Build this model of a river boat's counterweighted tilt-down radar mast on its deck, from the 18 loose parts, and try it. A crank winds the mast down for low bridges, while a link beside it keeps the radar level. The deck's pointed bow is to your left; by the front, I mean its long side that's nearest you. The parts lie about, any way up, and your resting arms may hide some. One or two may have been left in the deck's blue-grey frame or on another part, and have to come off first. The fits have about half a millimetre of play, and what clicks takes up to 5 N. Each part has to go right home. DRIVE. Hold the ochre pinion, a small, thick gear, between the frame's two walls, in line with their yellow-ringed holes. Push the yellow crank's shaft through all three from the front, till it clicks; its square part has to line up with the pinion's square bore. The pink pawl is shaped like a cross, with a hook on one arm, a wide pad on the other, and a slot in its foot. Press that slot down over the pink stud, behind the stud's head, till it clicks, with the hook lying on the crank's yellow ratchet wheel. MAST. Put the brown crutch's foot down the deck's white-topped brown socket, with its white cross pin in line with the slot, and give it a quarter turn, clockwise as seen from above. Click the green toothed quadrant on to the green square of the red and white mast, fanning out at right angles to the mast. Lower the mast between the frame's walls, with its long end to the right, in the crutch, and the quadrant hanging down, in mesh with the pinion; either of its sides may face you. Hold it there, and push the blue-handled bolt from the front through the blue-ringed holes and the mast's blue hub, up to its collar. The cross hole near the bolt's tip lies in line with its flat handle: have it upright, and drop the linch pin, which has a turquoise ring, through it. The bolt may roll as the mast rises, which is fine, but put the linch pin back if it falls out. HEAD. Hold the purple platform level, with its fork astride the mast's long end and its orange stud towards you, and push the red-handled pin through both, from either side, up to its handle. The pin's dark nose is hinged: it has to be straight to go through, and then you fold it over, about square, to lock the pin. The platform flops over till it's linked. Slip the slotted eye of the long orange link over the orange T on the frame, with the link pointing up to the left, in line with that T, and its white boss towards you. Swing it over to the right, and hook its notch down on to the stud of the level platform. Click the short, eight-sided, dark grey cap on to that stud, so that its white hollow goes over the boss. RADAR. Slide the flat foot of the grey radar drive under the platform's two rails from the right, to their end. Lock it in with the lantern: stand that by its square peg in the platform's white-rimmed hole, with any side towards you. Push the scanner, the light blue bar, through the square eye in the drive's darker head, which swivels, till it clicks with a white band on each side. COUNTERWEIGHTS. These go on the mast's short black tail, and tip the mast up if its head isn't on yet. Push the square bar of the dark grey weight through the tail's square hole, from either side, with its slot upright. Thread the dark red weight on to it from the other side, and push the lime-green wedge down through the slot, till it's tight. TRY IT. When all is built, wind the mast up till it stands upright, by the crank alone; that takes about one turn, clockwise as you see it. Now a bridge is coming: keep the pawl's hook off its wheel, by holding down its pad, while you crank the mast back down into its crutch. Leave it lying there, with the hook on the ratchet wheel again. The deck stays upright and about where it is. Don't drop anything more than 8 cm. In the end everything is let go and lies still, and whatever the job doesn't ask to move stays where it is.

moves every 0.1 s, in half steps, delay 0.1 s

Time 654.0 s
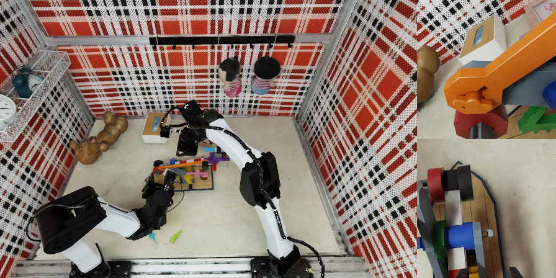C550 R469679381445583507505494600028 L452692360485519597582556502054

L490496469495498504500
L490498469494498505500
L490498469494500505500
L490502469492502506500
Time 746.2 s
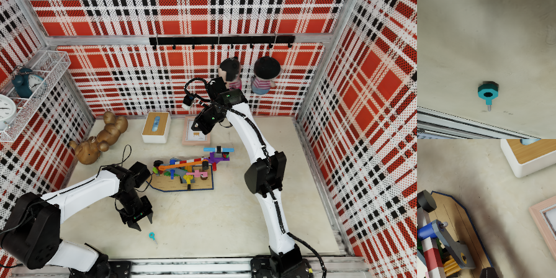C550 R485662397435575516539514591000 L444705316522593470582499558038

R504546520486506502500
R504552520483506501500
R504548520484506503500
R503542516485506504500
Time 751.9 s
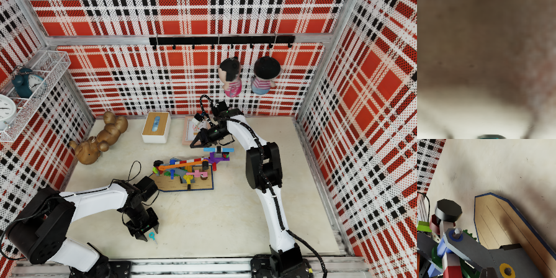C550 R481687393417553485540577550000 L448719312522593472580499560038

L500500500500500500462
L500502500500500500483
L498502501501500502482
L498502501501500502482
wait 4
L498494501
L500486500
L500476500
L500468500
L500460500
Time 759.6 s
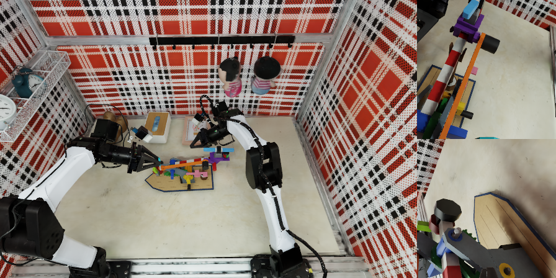C550 R481687393417554485540577550000 L458662358589545509525470408019

L509468536535516489490
L509470536534514490490
L508470535532514489490
L510472534531514490490
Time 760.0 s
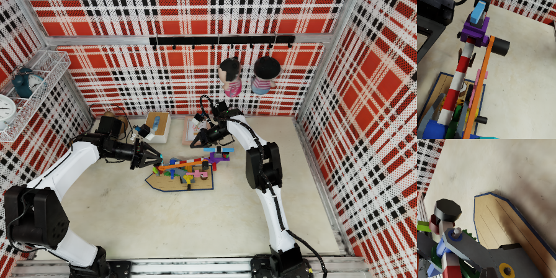C550 R481687393417554485540577550000 L459664363589544509520478405019

L511472532529514489490
L510472531529512489490
L511474529528512490490
L511474529528512490490
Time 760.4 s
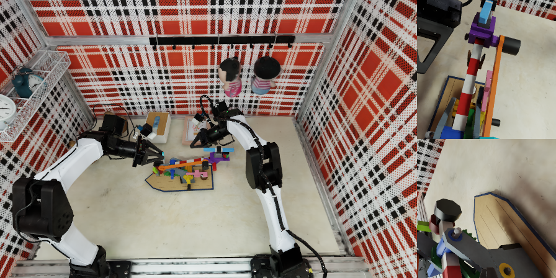C550 R481687393417554485540577550000 L460666366590544508518483403019

L513474531527514488490
L513476528525512490490
L513476528525512490490
L511472519522510489490
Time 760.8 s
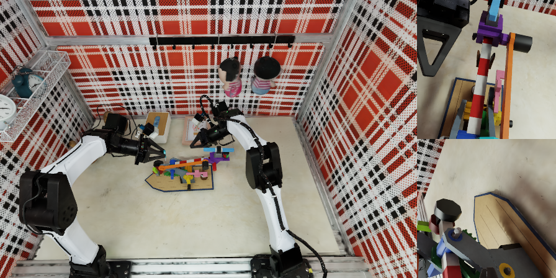C550 R481687393417554485540577550000 L460669370590544508515487402019

L509466514521510491490
L509462508519508489490
L508460506517508489490
L509464505515508490490
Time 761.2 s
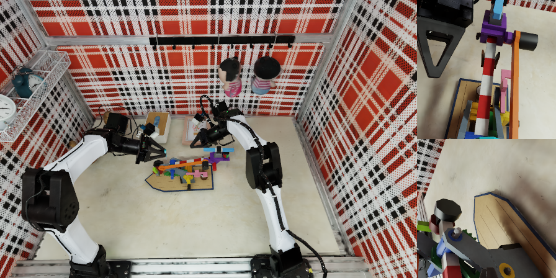C550 R481687393417554485540577550000 L460669372590543508514490402019

L508464504515508490490
L507468502512506490490
L506480501508504494490
L503488500505502496490
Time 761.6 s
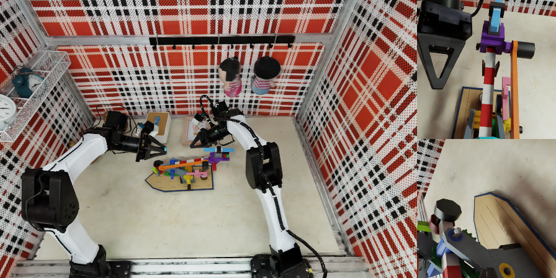C550 R481687393417554485540577550000 L461666372591540508511494401019

L500492500
L500494500
L500496500
hold
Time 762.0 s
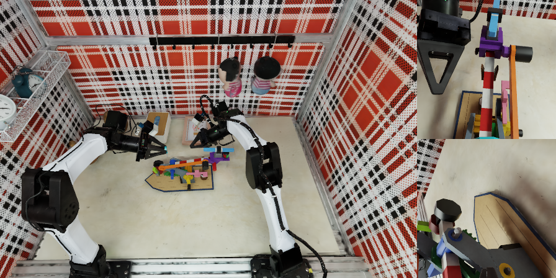C550 R481687393417554485540577550000 L461665372592538508510495401019

hold
L501504507501502502490
L503510513504502502490
L504518517504504502490
L507534518
L507540520500504503490
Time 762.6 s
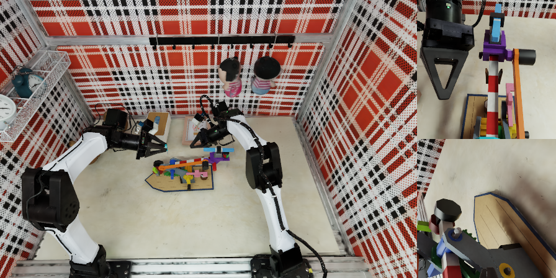C550 R481687393417554485540577550000 L462665374592538508509499400019

L508538519
L507534520503504503490
L507534520
L507540520501504504490
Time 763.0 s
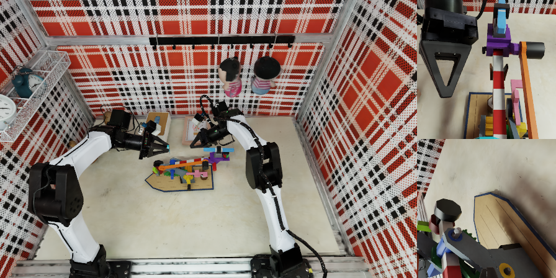C550 R481687393417554485540577550000 L463668377592538507507500400019

L508546519
L506550516
L503552510
L499548508
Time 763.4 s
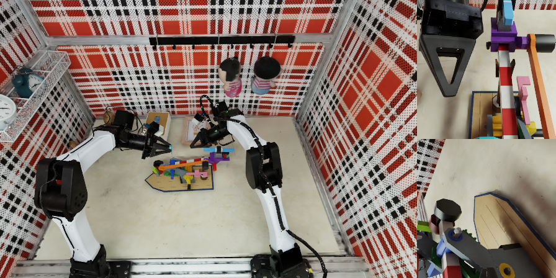C550 R481687393417554485540577550000 L464671379592538506506502400019

L497548503495500504490
L497546500494500505490
L497542497491500505490
L497538497491500505490
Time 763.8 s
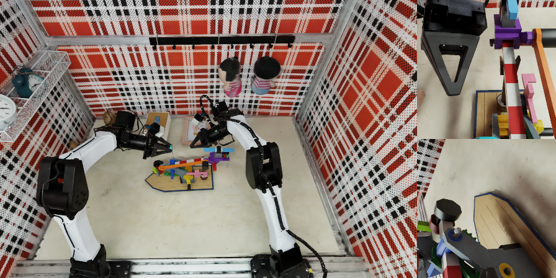C550 R481687393417554485540577550000 L464673380592538506505504400019

L496536495491498505490
L496536495491498505490
L496534495491498505490
L497530497493498504490
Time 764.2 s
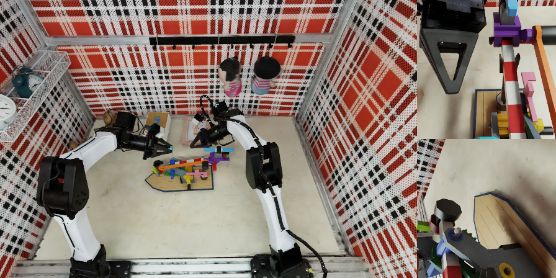C550 R481687393417554485540577550000 L464674380592538506505503400019

L497522500495498504490
L497512500
L498504501
hold
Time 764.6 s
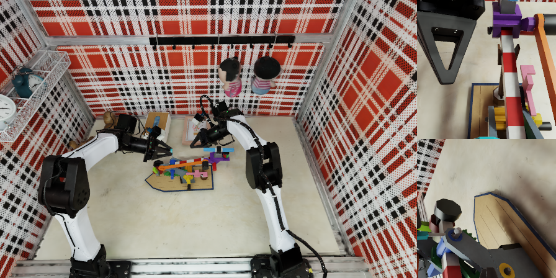C550 R481687393417554485540577550000 L464678379591540505505501400019

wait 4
L500500500499500498490
L501502502
L501504502
L501504502
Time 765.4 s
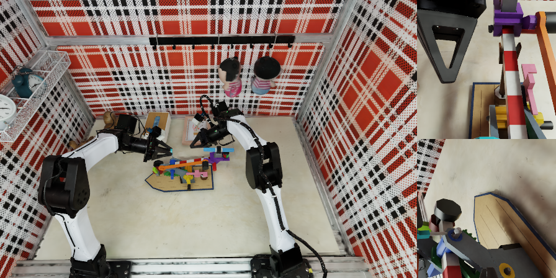C550 R481687393417554485540577550000 L464678379591540506505501400019

L500506500
L500508500
L500508500
L500508500
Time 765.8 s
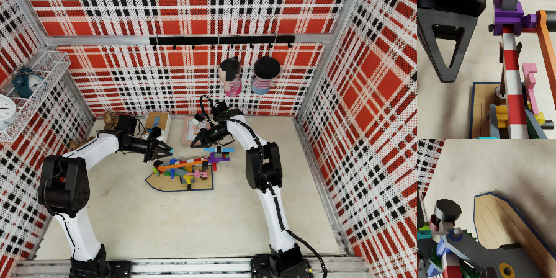C550 R481687393417554485540577550000 L464679379591540506505501400019

L500506500
L500504500
hold
hold
